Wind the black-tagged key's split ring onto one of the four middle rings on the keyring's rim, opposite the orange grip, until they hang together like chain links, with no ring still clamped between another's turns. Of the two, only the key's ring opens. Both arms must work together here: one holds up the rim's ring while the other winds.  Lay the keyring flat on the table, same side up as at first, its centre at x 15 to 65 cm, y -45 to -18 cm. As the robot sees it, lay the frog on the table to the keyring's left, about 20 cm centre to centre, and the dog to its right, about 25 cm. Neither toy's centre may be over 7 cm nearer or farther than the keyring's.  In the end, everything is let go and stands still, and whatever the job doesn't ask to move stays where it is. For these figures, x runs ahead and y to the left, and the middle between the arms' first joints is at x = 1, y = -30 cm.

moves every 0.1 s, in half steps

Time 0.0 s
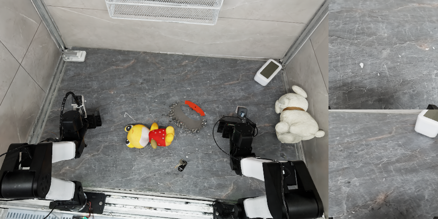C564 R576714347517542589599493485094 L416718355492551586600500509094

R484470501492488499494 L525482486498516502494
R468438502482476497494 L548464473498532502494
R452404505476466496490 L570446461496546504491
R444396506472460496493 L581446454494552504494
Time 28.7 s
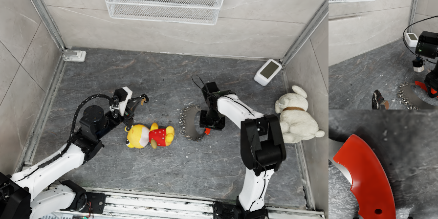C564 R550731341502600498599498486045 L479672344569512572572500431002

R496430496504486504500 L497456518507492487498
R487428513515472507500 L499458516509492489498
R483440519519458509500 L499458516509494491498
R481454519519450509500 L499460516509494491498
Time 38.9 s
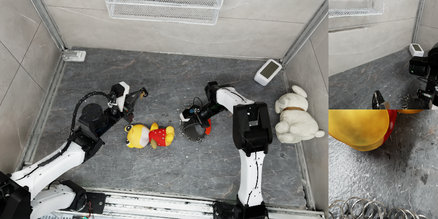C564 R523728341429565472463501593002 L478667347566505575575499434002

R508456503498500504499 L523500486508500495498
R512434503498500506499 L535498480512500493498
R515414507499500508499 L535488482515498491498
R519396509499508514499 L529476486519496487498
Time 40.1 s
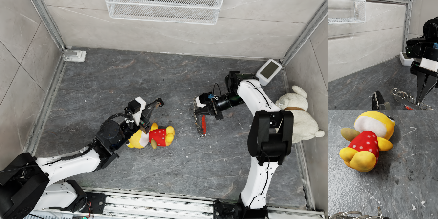C564 R531700344417553485480497598002 L493670339568493573573502432002

R498410496490526531499 L511476491515494491498
R489406493492528533499 L509472491515494489498
R479408491504530532499 L511472489513496491498
R474406498520530529499 L511478491510496493498
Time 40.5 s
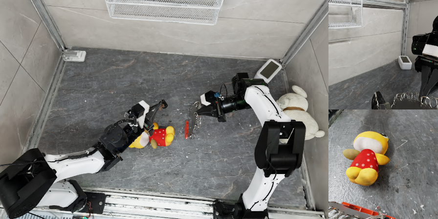C564 R531692340412547495493498600002 L496670337568489573574503432002

R466412500532530526499 L510478493508496493498
R458418507540528525499 L510480493508496493498
R448422508542524525499 L508480497508496495498
R445420512544522523499 L502478500508496495498
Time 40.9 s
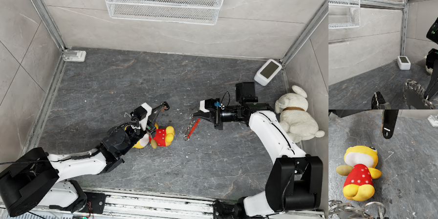C564 R527685334410540514508484598002 L497670335567489573574503433002

R447418514546524521499 L498476502508496495498
R451416515549526519499 L498476502508496493498
R453414515551528517499 L500476502506498494498
R455410517553530516499 L500476500506498494498
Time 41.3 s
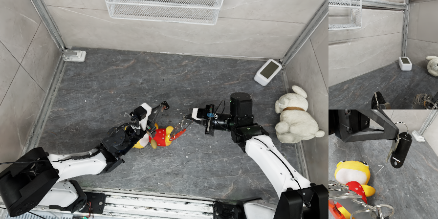C564 R519680330410533528518470593002 L497670336566488574575503433002

R457406515553532516499 L500478502506498496498
R459404513555534516499 L500480502506498496498
R463404515555534516499 L502484502
R469406518551532517499 L502486502
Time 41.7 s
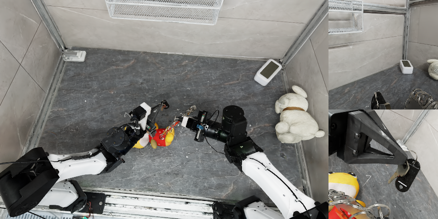C564 R512675326413525542528454584002 L497668336566485574575503434002

R478410524547530517499 L502492500
R480418529545524515499
R482422531543518511499
R484426531541514509499
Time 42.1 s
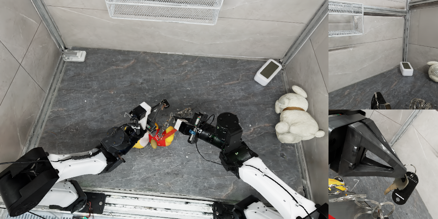C564 R508672326417520551534445577002 L497667336565484574575503434002

R482432531539510507499
R480434531539506507499
R478434530538504505499
R476428528539504507499
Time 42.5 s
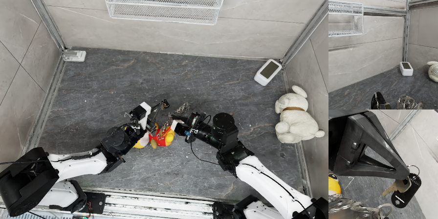C564 R507674328418521554532440573002 L497667336565484574575503434002

R480422525537504510499
R484416525535504514499
R490412525533504516499
R490412523531504516499
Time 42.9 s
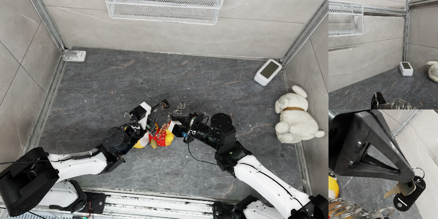C564 R506674328419521554531437571002 L497667336565484574575503434002

R490414523529502516499
R490414523529502516499
R489422519527502516499
R493440513521502513499
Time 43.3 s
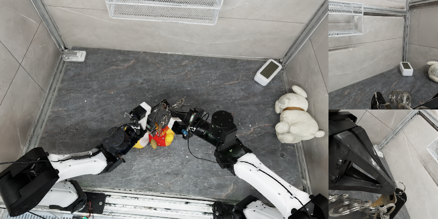C564 R505668330418514556534433566002 L497667336565484574575503434002

R496460506515502509499
R498474504511500507499
R498482502506500506499
R500492500
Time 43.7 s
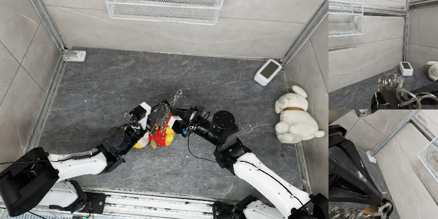C564 R504664331418508557536431562002 L497667336565484574575503434002

hold
hold
R500504500
R500504500
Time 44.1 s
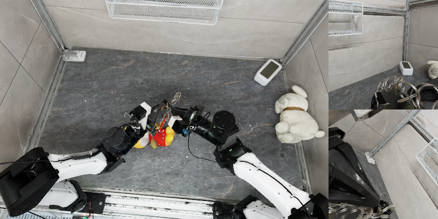C564 R504663331418507557536430562002 L497667336565485574575504434002

R500504500
R500504500
R500504500
R500504500
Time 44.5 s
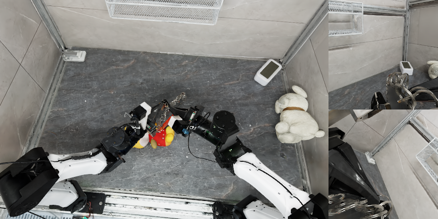C564 R504663331418507557537431562002 L497667336565485574575504434002

R500504500
R500504500
R502504500
hold
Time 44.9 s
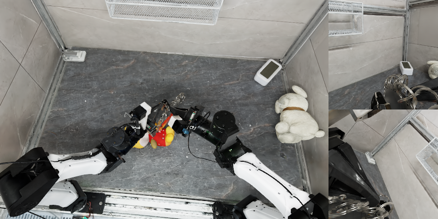C564 R504663331418508557537431562002 L497667336565485574575504434002

hold
hold
hold
hold
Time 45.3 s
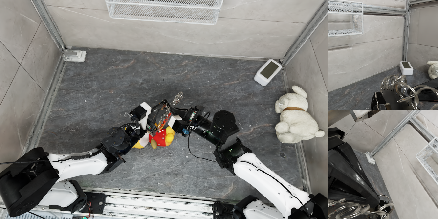C564 R504663331418508557537431562002 L497667336565485574575504434002

hold
hold
hold
hold
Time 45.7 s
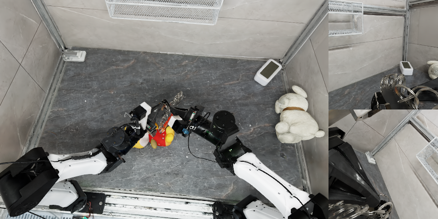C564 R504664331418508557537431562002 L497667336565485574575504434002

hold
hold
hold
hold
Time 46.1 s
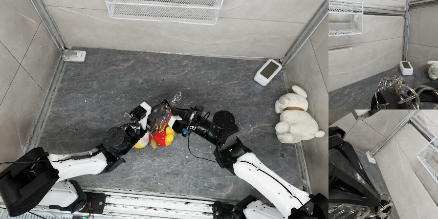C564 R504664331418508557536431563002 L497667336565485574575504434002

hold
hold
hold
hold
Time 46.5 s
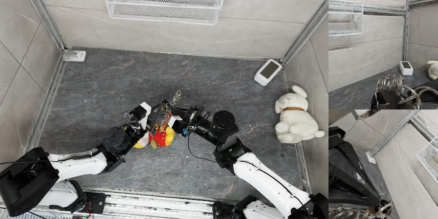C564 R504664331418508557536431563002 L497667336565485574575504434002

hold
hold
hold
hold
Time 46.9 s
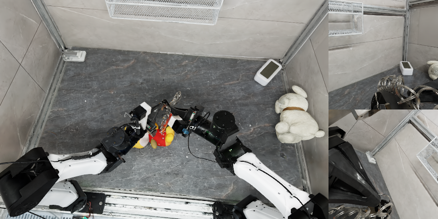C564 R504664331418508557536431563002 L497667336565485574575504434002

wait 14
R498498502502504500499
R496496502504506498499
R494494506504508498499
R492492507506508498499
R495490510508510497499
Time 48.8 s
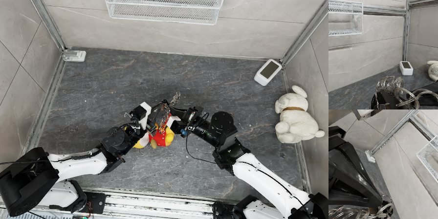C564 R503664331419508558537431562002 L497667336565485574575504434002

R495488512508512497499
R493488513508510499499
R491490513508508499499
R489488515506508502499
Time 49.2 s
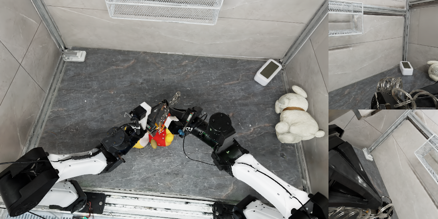C564 R503664331421509561538430560002 L497667336565485574575504434002

R487490517506506502499
R489488515508506503499
R491482515508504503499
R493476511508504503499
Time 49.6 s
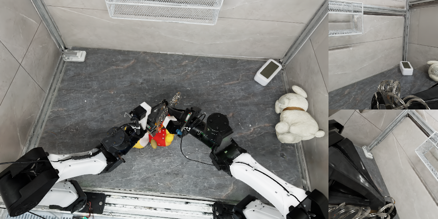C564 R502666332422510562539430560002 L497667336565485574575504434002

R493478511508502503499
R493478511508502503499
R493478511508502503499
R495480508508502503499
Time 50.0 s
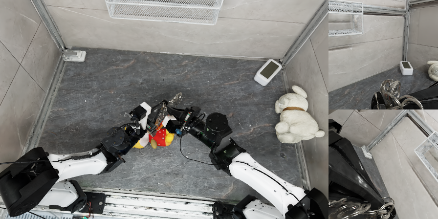C564 R502665333422509562539429559002 L497667336565485574575504434002

R496478506506502504499
R498482504506500504499
R498488502
hold
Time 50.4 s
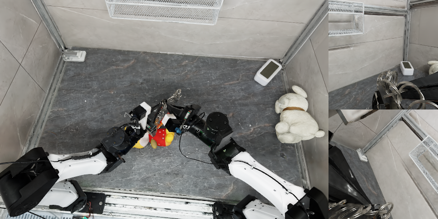C564 R501662333423505563541428556002 L497667336565485574576503435002

hold
R500504498
R500504498
R500504498
R500504498
R500504498
R500504500
R500504500
R500504500
hold
R500504500
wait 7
R498502500498500498499
R494504502496498498499
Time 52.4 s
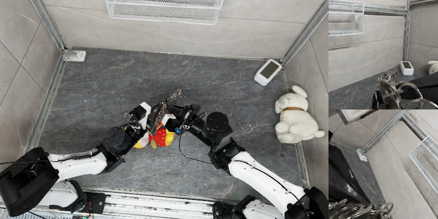C564 R501663333423505563541428556002 L497667336565485574576503435002

R494504502
R494500502
R496496500
R496492498
